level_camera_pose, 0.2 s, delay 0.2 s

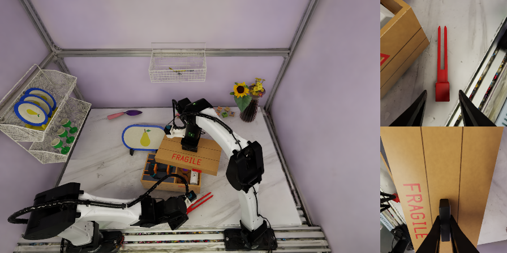R -1 702 459, -12 99 1, 26 2 97, 16. L -27 835 223, 44 85 28, 54 0 -84, 53. Camera 881, 0 77 63, 100 0 0
R500675365488599501526502597016 L493709306544585528554500416053

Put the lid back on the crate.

R481676351484599504510497599001 L493709306544585528554500416055
